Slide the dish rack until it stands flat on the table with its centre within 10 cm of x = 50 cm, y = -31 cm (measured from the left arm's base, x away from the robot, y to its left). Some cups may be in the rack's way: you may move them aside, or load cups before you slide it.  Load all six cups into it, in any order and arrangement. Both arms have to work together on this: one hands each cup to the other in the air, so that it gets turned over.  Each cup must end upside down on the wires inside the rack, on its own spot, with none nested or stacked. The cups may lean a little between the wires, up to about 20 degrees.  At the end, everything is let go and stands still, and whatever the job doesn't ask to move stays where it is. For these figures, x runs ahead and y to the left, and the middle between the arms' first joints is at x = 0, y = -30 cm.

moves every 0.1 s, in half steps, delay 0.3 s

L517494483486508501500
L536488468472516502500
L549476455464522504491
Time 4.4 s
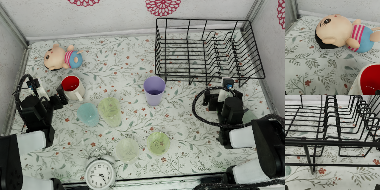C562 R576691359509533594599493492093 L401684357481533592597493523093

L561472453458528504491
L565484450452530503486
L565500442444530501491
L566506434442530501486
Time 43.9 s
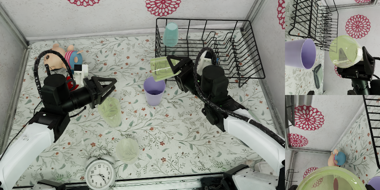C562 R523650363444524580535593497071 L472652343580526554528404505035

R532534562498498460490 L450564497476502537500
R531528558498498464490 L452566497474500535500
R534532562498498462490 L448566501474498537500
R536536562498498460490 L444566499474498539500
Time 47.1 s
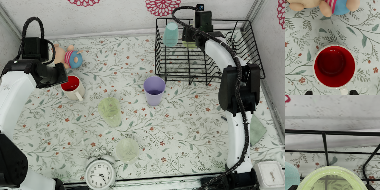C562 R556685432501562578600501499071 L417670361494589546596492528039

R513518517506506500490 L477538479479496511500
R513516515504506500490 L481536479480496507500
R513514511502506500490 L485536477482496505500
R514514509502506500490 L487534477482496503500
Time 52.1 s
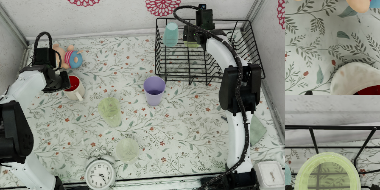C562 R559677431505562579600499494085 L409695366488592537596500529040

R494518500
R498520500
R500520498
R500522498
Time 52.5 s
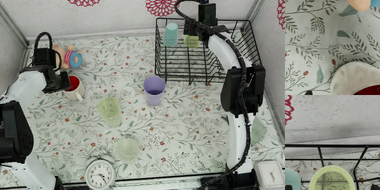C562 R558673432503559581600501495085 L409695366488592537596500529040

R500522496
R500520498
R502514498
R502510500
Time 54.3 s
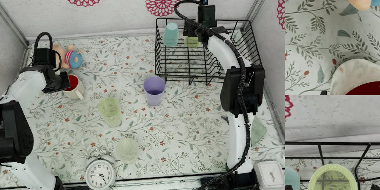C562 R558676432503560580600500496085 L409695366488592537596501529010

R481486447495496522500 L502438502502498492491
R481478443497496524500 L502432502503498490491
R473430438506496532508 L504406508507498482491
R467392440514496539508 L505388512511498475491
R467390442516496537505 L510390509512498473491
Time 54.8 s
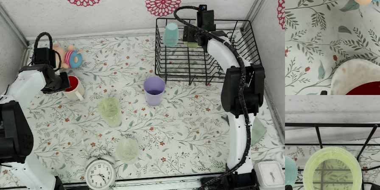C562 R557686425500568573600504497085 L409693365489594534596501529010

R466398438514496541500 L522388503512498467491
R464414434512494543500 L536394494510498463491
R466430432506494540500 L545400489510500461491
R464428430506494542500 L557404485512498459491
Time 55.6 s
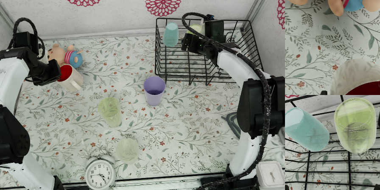C562 R549675403477566572594535498092 L413676364513593533591476533010

R466432428506494542500 L597428478517500453491
R464432426506492542500 L610438472515502451491
R462432424506492542500 L614444474515502449491
R464434426504492542500 L607446478515500451491
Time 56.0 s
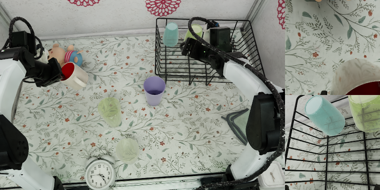C562 R545670391464561570586551499092 L422670360527590536585461535010

R464434424504492542500 L609440480517500449491
R462432424503492544500 L611434482519500447491
R464440424504492542500 L607434486519502449491
R462438422504490542500 L611432484519502447491
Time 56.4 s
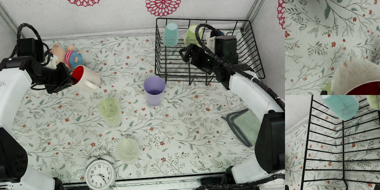C562 R542665380453555569575566499092 L435669355541584536576447538010

R461438420504490542500 L611430484519502445491
R462440422504490540500 L607430484519502447491
R463440420504490542500 L609426484519504445491
R465442420502490542500 L609422484521504443491
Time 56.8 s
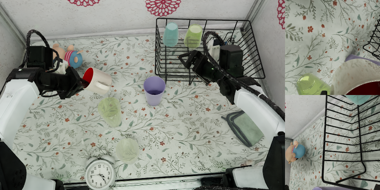C562 R538661368442547567562578499092 L448668350554575538564434539010

R466446422502490542500 L605422486521504445491
R467444420502490542500 L605418484521504443491
R467444418502490542500 L607412486523504443491
R468446422502490540500 L603410486525504445491
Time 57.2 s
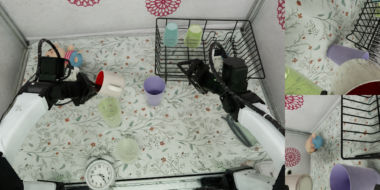C562 R533657355433537564547588499092 L461668345565565540550424541010

R469446420502492540500 L603406484527504443491
R470448422500492540500 L601400486527504443491
R474452426500492538500 L593398489529504446491
R485458451500496530500 L568398498531502456491
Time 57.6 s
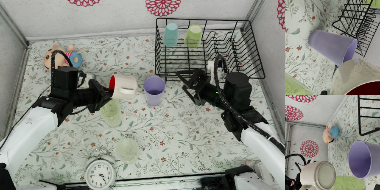C562 R528652343425525561531595499092 L475668341575552541535417543010

R488462461501498526500 L556398503530500458491
R490468465501498522500 L548404505530498462491
R492470465503498520500 L548410501530498464491
R496470470503500518500 L546416499528500468491
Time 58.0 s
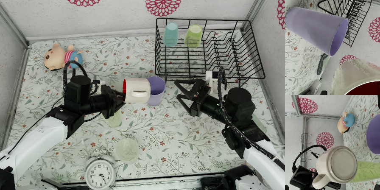C562 R525648334420515558516599498092 L486666338582540541521412542010

R497472478503502516500 L538418500528500472491
R497476480503502514500 L532422506528500474491
R499478484503504514500 L528428506527500476491
R501478484503504512500 L528432504525500475491
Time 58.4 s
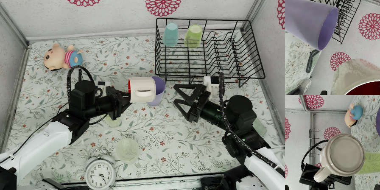C562 R522647328417509555509600497092 L491663336584532543513410541010

R501478484505504512500 L528432500525502475491
R503478488505504510500 L526432499525502477491
R502482492506504508500 L520430503525502479491
R504482498506504506500 L516430505525500481491
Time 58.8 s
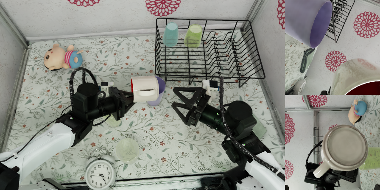C562 R521646325417506555504600496092 L494662336585528544508409541010

R506482498506504506500 L512432505525500481491
R506484498506504504500 L512434505525502483491
R506486498506502504500 L512434503525502483491
R504488500506502502500 L512436503525502483491
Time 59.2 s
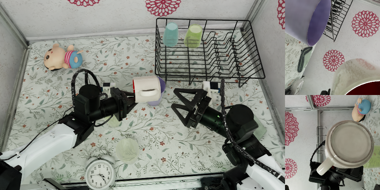C562 R521644324417504555502600496092 L495662336585526545506409541010

R502490500 L512438503525502483491
R500492498 L508444504521502487491
R500496500 L504454504519502489491
L502464502514502493491
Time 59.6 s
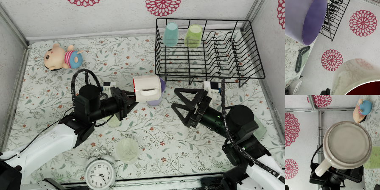C562 R521644324417502556501600497092 L496659336586523545504408538010

L502470502510500493491
L502478500508502496491
L500486500
L500492500
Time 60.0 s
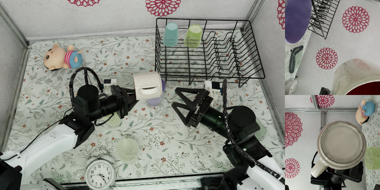C562 R522642324417501556500600499092 L496656337587517546501405532010

L500494498
L500494498
L500494500
L500494500
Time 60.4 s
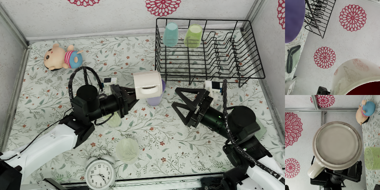C562 R522642324417501556500600499092 L497655336587515546500405531010

L500494500
L500496500
hold
hold
hold
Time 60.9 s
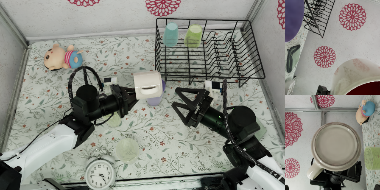C562 R522643324417501556500600499092 L497654336588515546500405530010

R492502528496500500500
R485502555492500500500
R478500571492500500500
R483478555
R486458541508498508500
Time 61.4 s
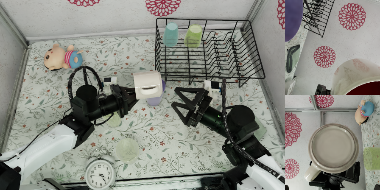C562 R521646327418505557502600495092 L497654336588515546501405530010

R488448533509496511500
R488454535508496508500
R488466531504496508500
R491468524504496506500
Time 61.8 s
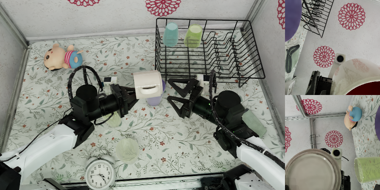C562 R518649337419510558504599489092 L497654336588515546500405530010

R491468520504496506500
R493468518504496506500
R493470518504496506500
R493472518502496506500
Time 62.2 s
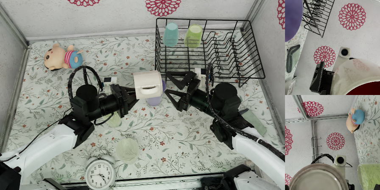C562 R517649342419510558504599488092 L497654336588515546501405530010

R493472516502496506500
R495472510502496506500
R496472504504496506500
R498472502504496506500
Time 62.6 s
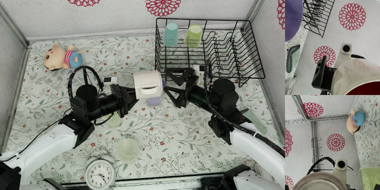C562 R516648345419510557504599488092 L497654336588515546501405530010

R498472500504496506500
R498474500504496506500
R498474502504496506500
R498476502504498504500
R498484500
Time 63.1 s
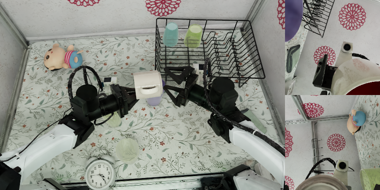C562 R516648345419510557503599488092 L497654336588515546501405530010

R498494498
hold
hold
R483502489
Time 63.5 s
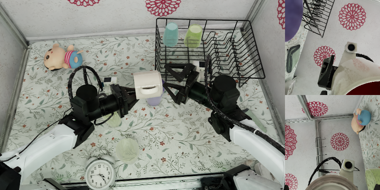C562 R516645345418507557501599489092 L497654336588515546501405530010

R467502480
R461502478
R477502487
R486500495500508500500
R490500497500508500500
R486500493500508500500
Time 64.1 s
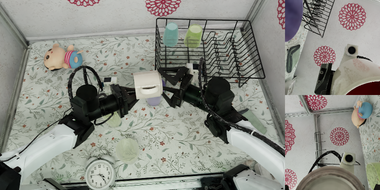C562 R509645341415507553502599489092 L497654336588515546501405530010

R486500493500506500500
R490500495500506500500
R490500495502508500500
R490500495502506500500
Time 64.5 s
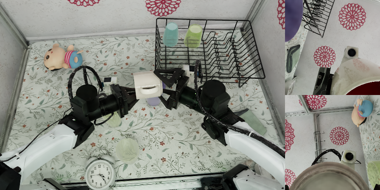C562 R507645340416508554502599489092 L497654336588515546501405530010

R492500498502506500500
R498500502500506500500
R502502502500506500500
hold
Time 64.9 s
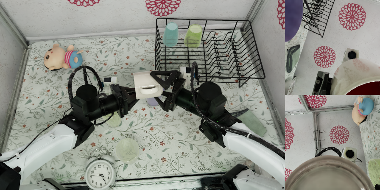C562 R504645338416507554502599489092 L497654336588515546501405530010

hold
hold
R502502502500504500471
R502502502500504500471
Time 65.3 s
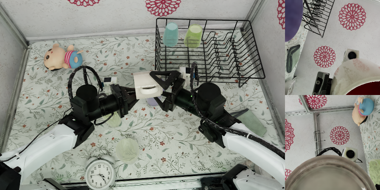C562 R504645339416507554501599489092 L497654336588515546501405530010

R502504500500502498479
R502504500500502498479
R502504500500502498479
L500498500500498498527
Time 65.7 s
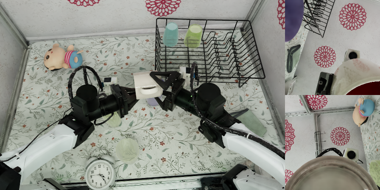C562 R504645339417507555501599489085 L497654336588515546501405530010

R502504500 L500498500500498498527
L500500502498498500521
R502494500 L498514500494498502500
R502494500 L498514500494500504500
R500494498 L498514500494500504500
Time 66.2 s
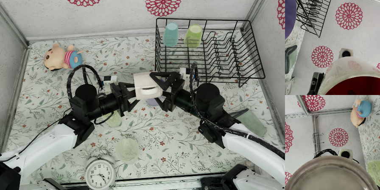C562 R504646339418509556502599488085 L497652337588513546499404528035

R516496503 L478514493496500506500
R532496508504500496490 L463512488495500510500
R547500527503500486490 L457512483497502520500
R554506541503500476490 L455518485498504530500
R551518557500496464490 L465528488498506538500
R540504564502492460490 L476544491493508546500
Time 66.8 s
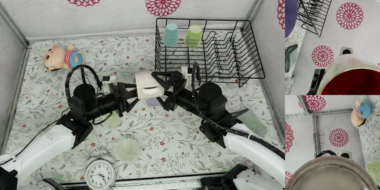C562 R508645340418508557503599490085 L494650336587514546500404528036

R518482543508488472490 L485560489488508539500
R516480541510486471490 L489572489486508541500
R521488545508486466490 L488572491485508545500
R519488545506488472490 L490562493488506539500
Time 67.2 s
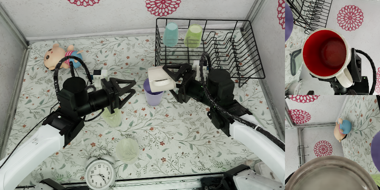C562 R518650352425526561522596485085 L490645336585522547513403522036

R529490556508490468490 L494564500487504543500
R531494556506488466490 L498578502485504547500
R523490547506488472490 L496582504483504543500
R529490554506490470490 L500580500483506545500
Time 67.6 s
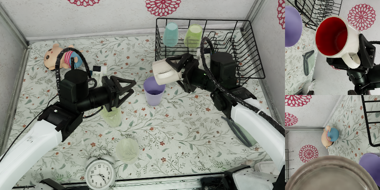C562 R523652359429538560539591487085 L489645337583532546525405519036

R531494556506490466490 L498580500485506549500
R525492552506492470490 L500574498485504543500
R535496558506494466490 L498574498485504545500
R541504558504496462490 L496578500485504549500
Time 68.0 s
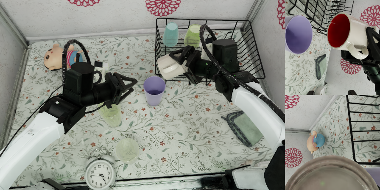C562 R528654367435550557555583489085 L491648339577545546540411520036

R533500550504496470490 L494576498485504545500
R541508556504498466490 L494576498485506547500
R545516555504498464490 L490580495485506551500
R535508548504498470490 L492574496485504545500
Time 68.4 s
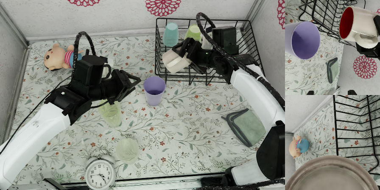C562 R534655377445560558569571491085 L493649342570555546553417518036

R541514552504498468490 L492574496485504547500
R545520555504498464490 L488578493485504551500
R535514548504498470490 L488574493485504545500
R541522552504498468490 L486574493485506547500
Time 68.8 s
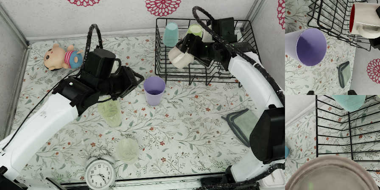C562 R540660384457569558581558492085 L494651344562564546565426516036

R547528553504500464490 L484576493485506551500
R539518548506500470490 L486572493485504547500
R543524553506502468490 L486574491485506549500
R547528557506502464490 L480576491483504553500
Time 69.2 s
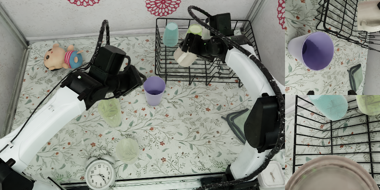C562 R545666391469576558591542494085 L496652346553572546575436515036

R539516554506500472490 L480572491483504549500
R537524558506502472490 L480574491483504551505
R535530558505502474490 L477576487483504555505
R529522552507502478490 L477572489483504551500
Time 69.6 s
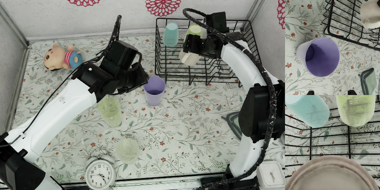C562 R551673398483580558597525495085 L498653349543578547584446512036

R523526551507502482490 L477572487483504551500
R517520549509502486490 L471572484483504549500
R513510553511504491490 L473570486483504549500
R511502551512504493490 L471570484483504545500
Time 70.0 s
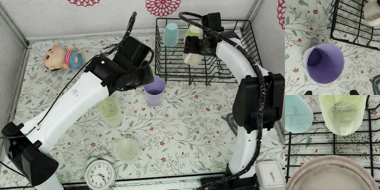C562 R555681402492583556599512496085 L500655351532582547590458511040

R506500542512504497490 L471568482483504543500
R504496536512502501490 L469568482481504543500
R500496530512502503490 L471564482482504541500
R500500528510502503490 L473564482484502539500
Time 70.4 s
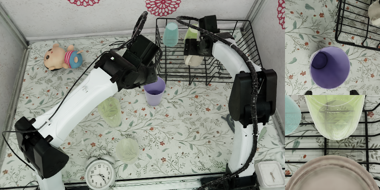C562 R556687406497583556600506496085 L500656352523585547594468510040

R501506524508504502490 L471564480482502539500
R501514522506504502490 L471564480482502539500
R503518518504504502490 L471562482482504537500
R501512516504504504490 L467562478482502535500
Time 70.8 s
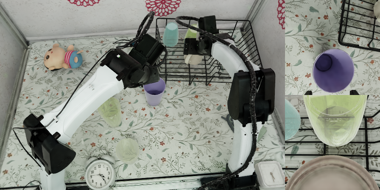C562 R556687409497581559600506497085 L501657353517586548596475510040

R501508512504504504490 L467562476482502531500
R501506510 L469558476482502529500
R501508510 L471558476482502527500
R502506508 L471558476482502527500
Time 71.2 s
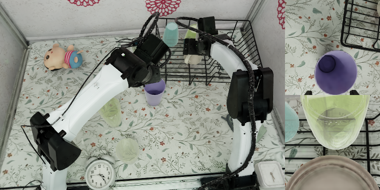C562 R556688410497580560600506497085 L501657354513587548597480510040

R502506508 L475552479483502523500
R502506508 L479540481485502517500
R502506506 L483524485489502511500
R502506502 L489510489494500506500
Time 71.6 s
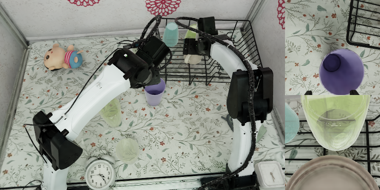C562 R556688410497580560600506497085 L500661353508589545599486510040

R502506500 L492506494
R502506498 L496504498
R502506498
R502506496
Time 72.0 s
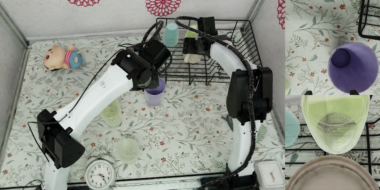C562 R556688411497579562600507496085 L498664351504591541599492509040

R502506496
R502506496
R502506496
R502506496
R500504496
R500504496
R500504496
R500504496
R500504496
R500504496
R500504496
R500504496
R500502496496500500514 L501526512
R500502496496500500509 L501552522
R500500496496500500508 L503558526
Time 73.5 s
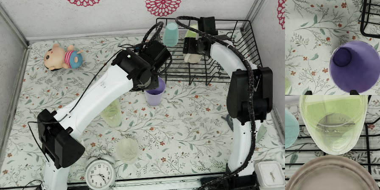C562 R556688411497579562600507495085 L498665351504591540599492509040

R500478496 L504552532
R498460494 L506542536
R496450494 L506542532
R496448492 L506542526
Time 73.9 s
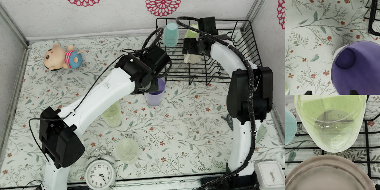C562 R557689410497580560600507495092 L498672352503592540599493510040

R497446490 L507536522
R496444492506498500500 L505530518
R496440492508498500500 L501526516
R496436494508498500500 L501526514
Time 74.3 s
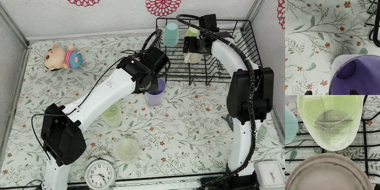C562 R557687410497582558600507495092 L498678356503591541599492510040

R496428494510498501500 L499528514
R496424496510500501500 L499528514
R496428496512500501500 L499526512
R496434498512500501500 L498520508
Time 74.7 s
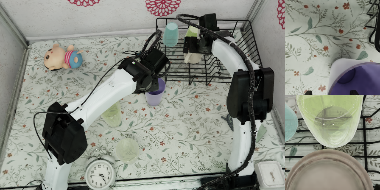C562 R557686409497583556600507494092 L499680357504591542599491510040

R496440496512498501500 L498516506
R496444498510498501500 L498514504
R496446498510500501500 L498512504
R496446498510500501500 L498510504
